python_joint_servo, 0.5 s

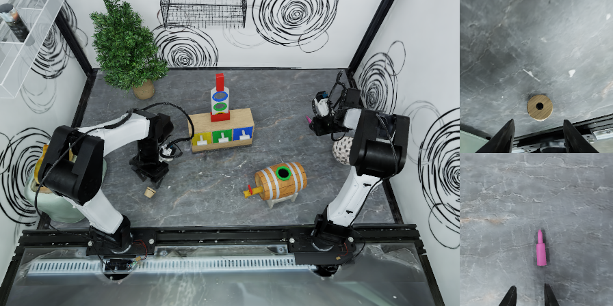R joints -15 106 60 -16 -22 -26, 419 -350 37, 52 23 -82, 30 -95 -8, 29. L joints -24 94 57 -72 -2 9, 184 232 54, -30 17 -94, -52 -86 1, 50. Camera -199 -8 881, 51 -2 -86, -2 -100 1
right.servo_j([-0.268, 1.847, 1.042, -0.274, -0.378, -0.449])
right.gripper.move(0.029)
left.servo_j([-0.413, 1.643, 0.996, -1.256, -0.030, 0.154])
left.gripper.move(0.050)

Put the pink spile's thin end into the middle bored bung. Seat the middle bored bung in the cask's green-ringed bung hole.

right.servo_j([-0.278, 1.857, 1.041, -0.174, -0.402, -0.517])
left.servo_j([-0.411, 1.647, 0.996, -1.254, -0.034, 0.154])
